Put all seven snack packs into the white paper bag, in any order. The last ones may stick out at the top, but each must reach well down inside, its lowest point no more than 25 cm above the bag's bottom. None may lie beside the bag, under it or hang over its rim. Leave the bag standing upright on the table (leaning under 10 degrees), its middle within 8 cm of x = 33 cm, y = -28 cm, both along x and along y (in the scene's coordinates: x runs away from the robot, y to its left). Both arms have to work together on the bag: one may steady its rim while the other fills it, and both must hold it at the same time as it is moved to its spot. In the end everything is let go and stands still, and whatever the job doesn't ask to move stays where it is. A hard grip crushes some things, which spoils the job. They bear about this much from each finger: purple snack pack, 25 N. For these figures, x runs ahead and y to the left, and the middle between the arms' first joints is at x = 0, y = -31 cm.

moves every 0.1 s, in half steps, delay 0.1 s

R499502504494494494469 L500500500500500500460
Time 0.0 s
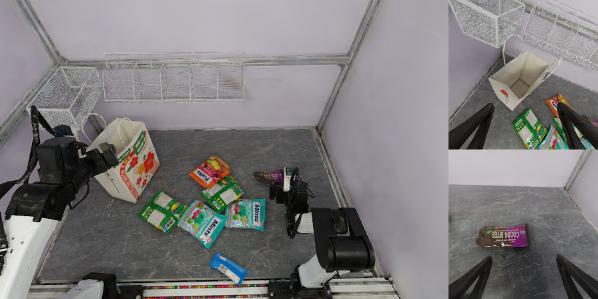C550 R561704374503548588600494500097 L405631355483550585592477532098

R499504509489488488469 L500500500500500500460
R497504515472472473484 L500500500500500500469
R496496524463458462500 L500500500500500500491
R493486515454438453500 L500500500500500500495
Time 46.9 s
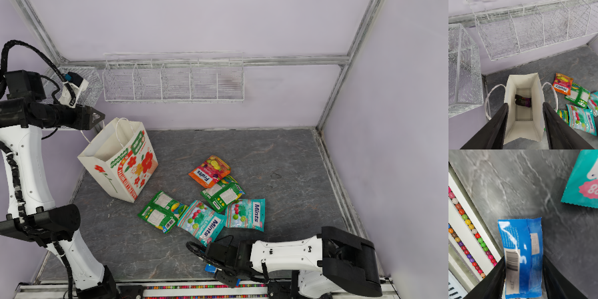C550 R498717295477597511539499592051 L398619385525563574595500467053

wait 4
R500500500500500500495
R500500500500500500495
R502500501500500500495
hold
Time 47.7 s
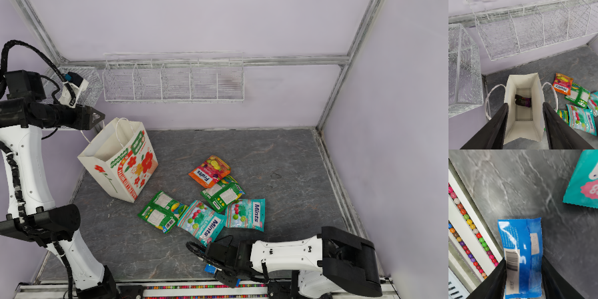C550 R498717294477597511539499592047 L398619385525563574595500467053

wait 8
R502498501
R502494501
R502488501
R500484500
R500482500
R497478501
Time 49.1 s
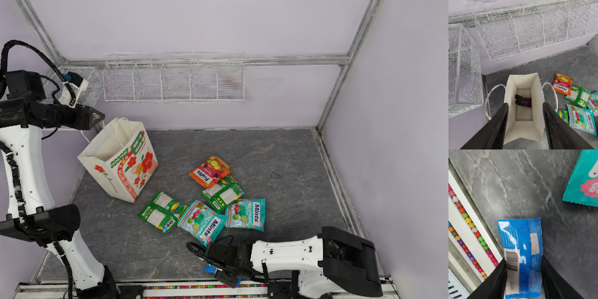C550 R499717294478597511539499592047 L398619385525563574595500467053

R493478500
R490480501
R487480501
R486480503
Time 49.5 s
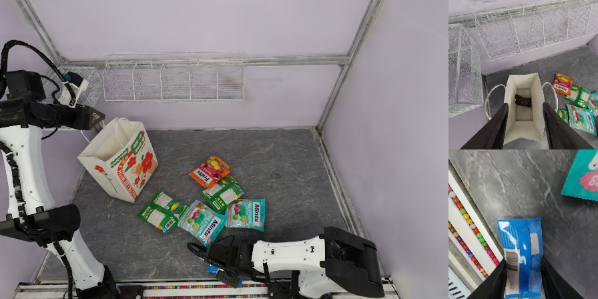C550 R500717294479597511539498592047 L398619385525563574595500467053

R484480502
R484482502
R489488502
R496496499
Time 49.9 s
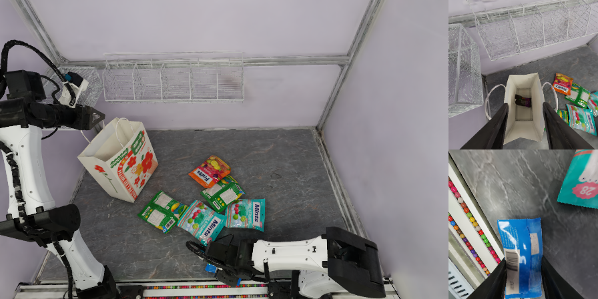C550 R499715295477597511539498592047 L398619385525563574595500467053

hold
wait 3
R501488498
R504478498
R509448497
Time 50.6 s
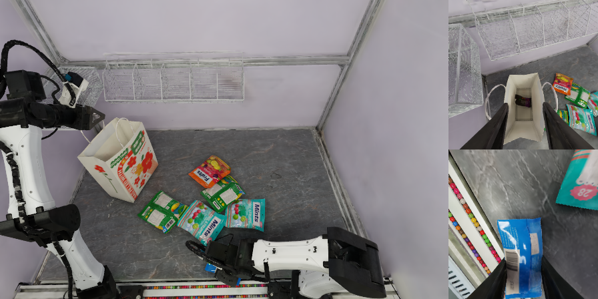C550 R498714295477597511539498592047 L398619385525563574595500467053

R515426495
R501410503503496507500
R488410511507490512500
R454418534517482525500
